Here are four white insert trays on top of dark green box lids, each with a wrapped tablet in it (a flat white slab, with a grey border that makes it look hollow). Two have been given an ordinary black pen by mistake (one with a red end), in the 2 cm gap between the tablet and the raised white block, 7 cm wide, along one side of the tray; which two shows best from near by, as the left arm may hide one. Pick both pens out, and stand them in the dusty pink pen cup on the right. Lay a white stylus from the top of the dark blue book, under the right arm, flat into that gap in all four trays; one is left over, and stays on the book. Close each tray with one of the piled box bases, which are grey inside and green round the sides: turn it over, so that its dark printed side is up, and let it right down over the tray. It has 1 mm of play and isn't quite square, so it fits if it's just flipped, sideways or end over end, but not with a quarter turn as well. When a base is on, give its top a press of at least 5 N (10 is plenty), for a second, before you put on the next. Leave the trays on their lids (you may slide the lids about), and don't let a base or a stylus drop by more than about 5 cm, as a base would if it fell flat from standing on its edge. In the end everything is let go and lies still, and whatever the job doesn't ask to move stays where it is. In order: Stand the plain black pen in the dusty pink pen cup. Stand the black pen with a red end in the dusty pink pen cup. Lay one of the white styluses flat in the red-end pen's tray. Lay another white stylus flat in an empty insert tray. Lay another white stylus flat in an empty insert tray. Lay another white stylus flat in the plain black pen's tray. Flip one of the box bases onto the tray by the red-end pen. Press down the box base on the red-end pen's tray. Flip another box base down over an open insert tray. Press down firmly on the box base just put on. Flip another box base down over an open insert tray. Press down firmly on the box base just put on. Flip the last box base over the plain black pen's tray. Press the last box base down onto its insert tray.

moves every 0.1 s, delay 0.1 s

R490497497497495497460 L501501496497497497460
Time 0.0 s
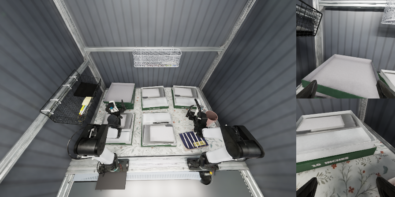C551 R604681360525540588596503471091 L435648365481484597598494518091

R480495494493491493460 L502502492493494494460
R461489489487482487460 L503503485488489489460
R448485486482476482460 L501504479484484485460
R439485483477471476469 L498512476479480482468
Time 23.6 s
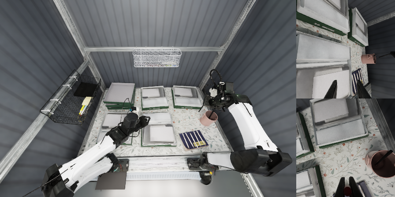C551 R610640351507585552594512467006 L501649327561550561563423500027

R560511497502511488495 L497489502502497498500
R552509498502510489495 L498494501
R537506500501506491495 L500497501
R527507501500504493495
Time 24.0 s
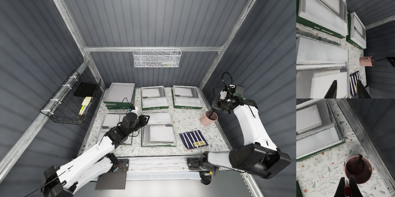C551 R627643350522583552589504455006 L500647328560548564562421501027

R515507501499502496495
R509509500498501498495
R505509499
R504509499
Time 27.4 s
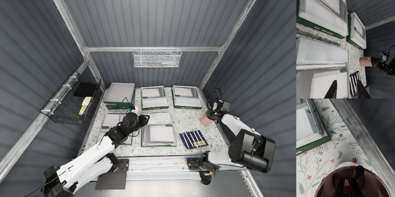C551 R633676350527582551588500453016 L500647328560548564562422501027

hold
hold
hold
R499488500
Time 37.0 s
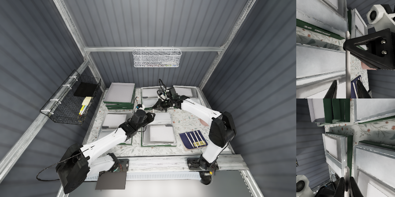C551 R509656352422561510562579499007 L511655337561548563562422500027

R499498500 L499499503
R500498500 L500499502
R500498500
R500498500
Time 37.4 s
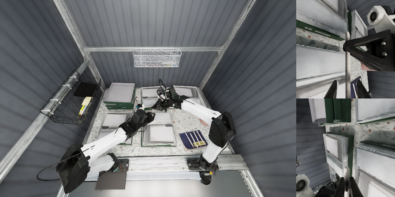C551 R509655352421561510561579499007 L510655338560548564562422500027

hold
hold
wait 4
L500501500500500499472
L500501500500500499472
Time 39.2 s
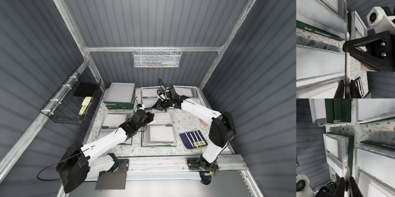C551 R509655352421561510561579499008 L511655338560548564562421500007

R501499499500500500515
R501499499 L499502499
L498503498
L498504498
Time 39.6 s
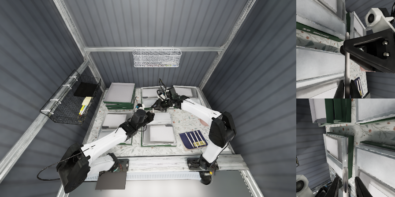C551 R509655352421561510561579499024 L511654338561547564561421500007

L498504498
R510493498 L498504498
R519487497 L498503498
R536480490500499497500 L492499492
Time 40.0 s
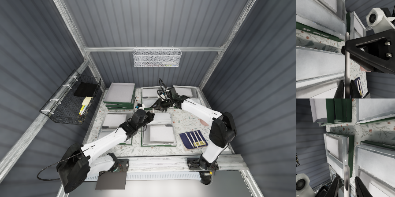C551 R509654352421561510561579500024 L511654338561547564561421500007

R550478485500498494500 L486493485
R561490470499495485500 L476493484496495504493
R565505456498492477500 L470493487493490507493
R568521444496490470500 L460504491488482512493
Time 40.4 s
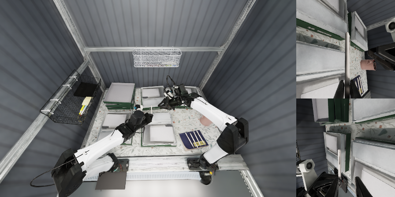C551 R524645348425565512565576503024 L507653334559549565562422502007

R573532440495490466500 L453510494484476516493
R576542437494490464500 L441512494480469520493
R580548438493490463500 L432513493478464523493
R578551440493490463500 L424517491475460526493
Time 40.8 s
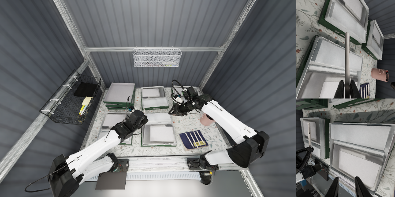C551 R543648332444582508582556511024 L495655332537565566569433528007

R576551442493490464500 L419523488473459528493
R574551444494490465500 L414527485472457530493
R573549447494490466500 L412525482473458530493
R566551453495491469500 L414523479473458530493
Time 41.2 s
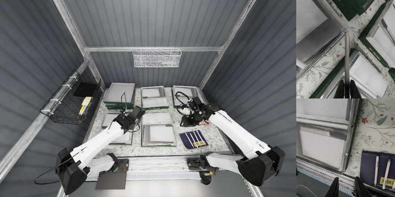C551 R566663314474597503595525519024 L472662331490587549561466572007

R560553459495492472500 L416520478474459530493
R543554472495494480500 L421517478475461529493
R528553486496496486500 L425514477476464527493
R516542496498498491500 L436508479479470524493
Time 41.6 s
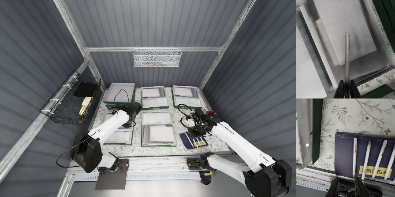C551 R578676304491600500597508525024 L453671329458589519534496594007

R510533499498499494500 L445503480481475522493
R508521500498500495500 L458504480484481518493
R507515498497500496500 L465507479486485516493
R508512494495501496500 L476511478490490512493
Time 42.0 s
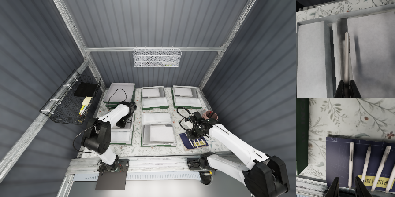C551 R579683305494600503596505526024 L437677326442581489505516599007

R509512491494501495500 L483516477492495509493
R509512489493501495500 L488515480493498507493
R509512488493501495500 L491512487495499506493
R508509489494501496500 L493505493496500505493
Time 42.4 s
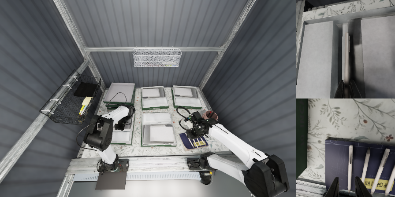C551 R580685305496600501596504526024 L435683321440578484500520598007

R506504493496501497500 L493500493496500505493
R503501496 L493499493495500505493
R502501497 L493499493495500505493
R500500498 L493499493495500505493
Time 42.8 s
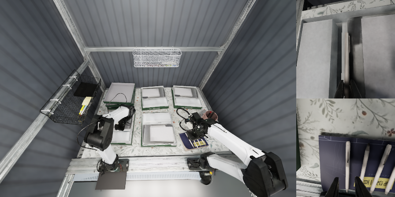C551 R581686304498600499597502526024 L435683321440578484500520598007

L493499493495500505493
L493499493495500504493
L493499493495500504493
L493499493495500504493
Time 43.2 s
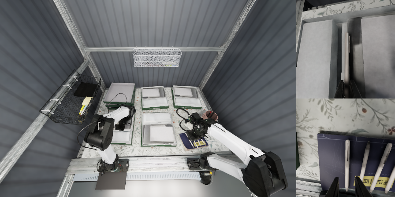C551 R581686303498600498597502526024 L435683321439578484500520598007

L493499493495500504493
L494499493496499503493
L496499493496499501493
L497500494497499500493
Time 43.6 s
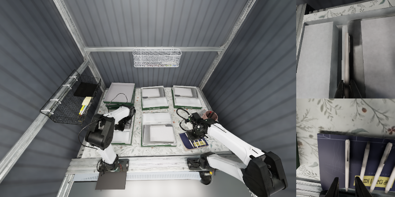C551 R581686303498600498597502525024 L434683321436575483500521598007

L498500494
L499500495
L500500495
L500500495
L500500495
L500500495
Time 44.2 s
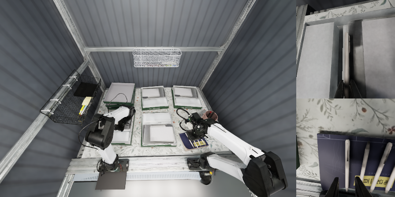C551 R581686303498600498597502525024 L433683321436575483499522598007

L500500496
L501500498
L502500499
L502500499
L502500499
L502500499
L502500499
L502500499
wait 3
R501507499 L501499499500500499514
R501515498 L501499499500500499506
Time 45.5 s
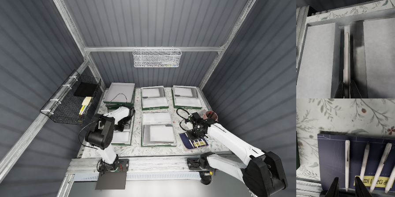C551 R581686303498600498597502525024 L433683320436574482499523597009

R500520497 L500488502
R501524495499501500500 L498478508
R501520497 L503468511499506499500
R500516499 L509461519500513498500
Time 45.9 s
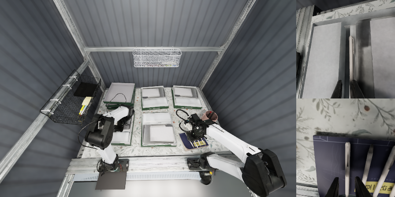C551 R581690303498600498597502525024 L433682318438575476497529596013

R500514499 L520466521497522496500
R500513498 L528475520495528495500
R501511496 L541482520490536492500
R501508496 L548485522488542489500
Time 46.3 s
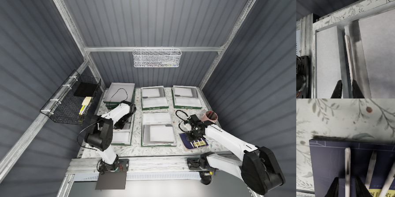C551 R581693304498600499597502524024 L440674320439577480520539590013

R501506496 L553488525486546487500
R501506495 L555492525484548487500
R502506494 L557496525483549487500
R502506494 L558499524482549487500
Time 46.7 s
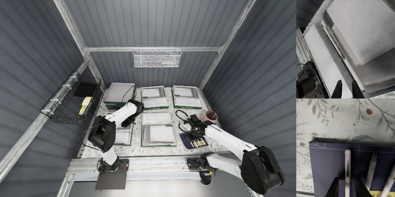C551 R581693304498600499597502524024 L454671323445583489557547568013

R501505495 L554500523484546487500
R501503497 L551501522486543488500
R501502498 L543504521490537489500
R501502498 L539507520492533490500
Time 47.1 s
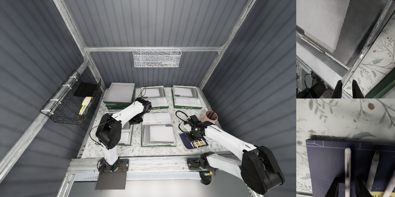C551 R581694303498600498597502524024 L469672327454589492586546522013

R500502498 L526518519497524493500
R500502498 L518528520502518494500
R501502498 L512529520506511496500
R501502498 L509527519508508497500
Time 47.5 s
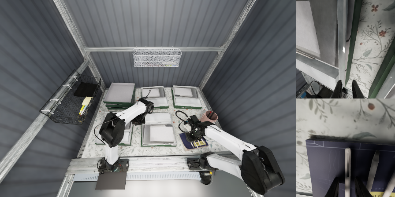C551 R581694303498600498597502524024 L472678326457590489590543501013

R500502498 L512517522510505496500
R500502498 L512509522511504497500
R500502498 L512504522511503497500
R501502498 L510503521510503498500
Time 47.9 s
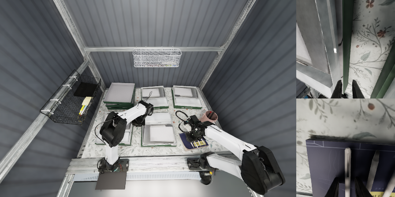C551 R581694303498600499597502524024 L473682326458590490591542498013

R501502498 L510502520510502498500
R501502498 L509502519510502499500
R500502498 L508502517509502499500
R500502498 L506500515507502500500
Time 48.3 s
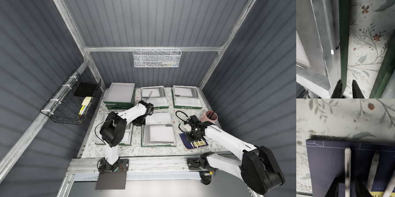C551 R581694303498600499597502524024 L474683328459591493591541499013

R500502498 L504499511506501500500
R501502498 L503498507504500500500
R501502498 L502498504
R501502498 L501498501
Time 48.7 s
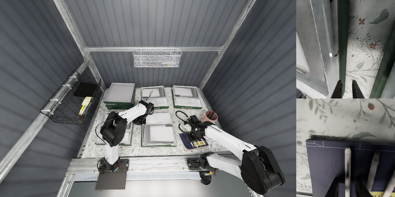C551 R581694303498600499597502524024 L474683331459591498591541500013

R500502498
R500502498
R500502498
R501502498
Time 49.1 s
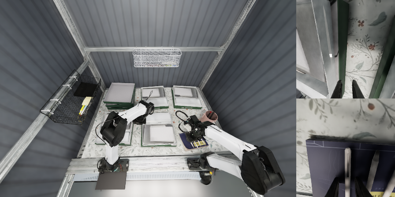C551 R581694303498600499597502524024 L475683332459591499591541501013

R501502498
R501502498499500500476 L497509498499501500487
R500502498499500500476 L494518497499501500487
R501502497499500500491 L491525496
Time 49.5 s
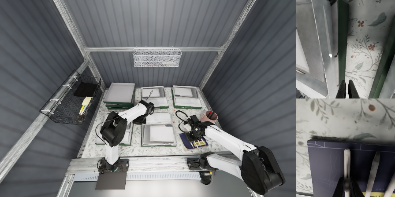C551 R581694303497600499597503524008 L475684332460591499591540501001

R501502497499500499494 L488529496
R501491497499500499494 L488521499
R501480497499500499494 L485514502
R502460498 L480508503
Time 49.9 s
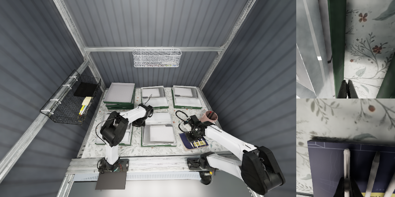C551 R581694303498600499597503524006 L472691330459591498591541500000

R501441501 L477504502
R503433519504494499494 L474500501
R507435528503489498494 L474496502502503499500
R514456545503480496494 L471496502502503500500
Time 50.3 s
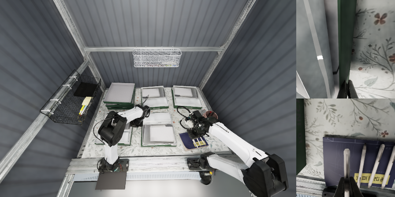C551 R581679307497600501597502525006 L467693330460592498592540500000

R518473559505472495494 L467496500
R519486569507466494494 L466497500500502503500
R517487578511463494494 L465497499499502503500
R516485587514462495494 L467497499499502503500
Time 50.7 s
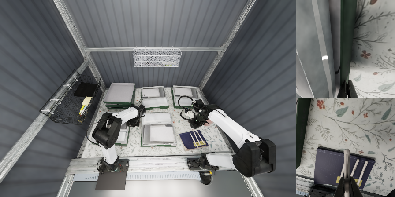C551 R586673324500600502589499545006 L461693331462593499593538501000

R516485590516461495494 L470497498500502503500
R516487591516461495494 L477497498500502504500
R516490590515461495494 L483497498500502504500
R515491590515461495494 L495497498500502504500
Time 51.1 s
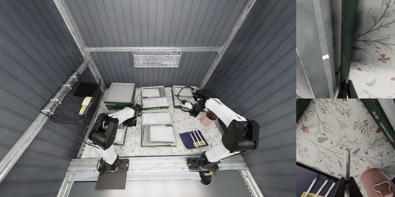C551 R591672350501599513569490571006 L455693331462593499593538500000

R515492590515461495494 L505497498500501503500
R513493586514462496494 L510495498500501503500
R511493584514463496494 L514493498500501503500
R508493573512466497494 L511487498
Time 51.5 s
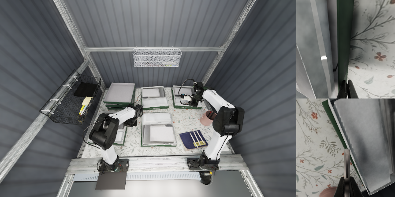C551 R597674379500597525538477590006 L458691331461592501592539499000

R506493563510470498494 L506481497
R503498550508475499494 L504468496498498502500
R502505541506480499494 L505458496
R500514526503486500494 L505455494
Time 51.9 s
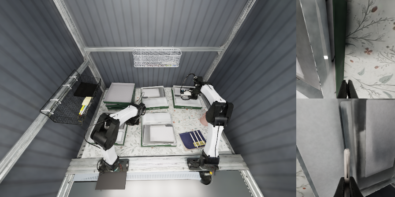C551 R600676398495594534515467593006 L462684332460592501592540500000

R498519518502491501494 L503456491
R497515512502494501494 L499466489497499501500
R497509511503496501494 L498472489
R498504509503497501494 L497482490
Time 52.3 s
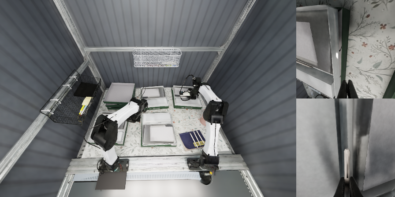C551 R600682401494594532510468594006 L464675333460591501591540500000

R497503506502497502494 L498488492
R497502505501497502494 L498492494
R497502504501498502494 L499493496
R498502504 L500493497
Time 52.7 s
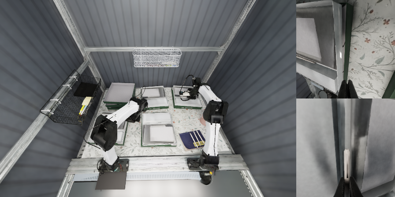C551 R600682402494594533509467594006 L463673331458591498591542499000

R498501504 L500493497
R498501504 L500494498
R499499503 L501496498
R500497503 L501498499
